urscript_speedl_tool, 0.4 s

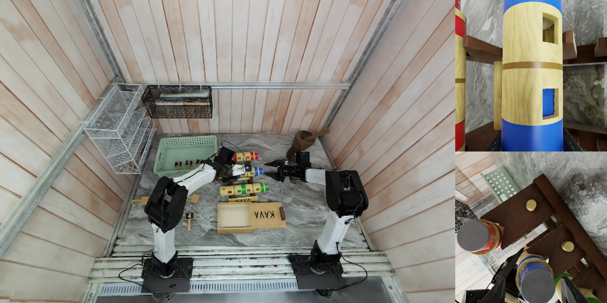R 203 804 540, -90 33 30, 11 81 -57, 49. L 37 803 516, 43 80 41, 9 41 -91, 46. Camera 904, 0 77 63, 100 0 0

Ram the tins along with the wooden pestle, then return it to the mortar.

speedl(in_tool([0.032, -0.037, -0.102, -0.10, 0.37, -0.21]), a=5) # right
rq_move(119) # right
speedl(in_tool([0.000, 0.000, 0.000, 0.00, 0.00, 0.00]), a=5) # left
rq_move(161) # left
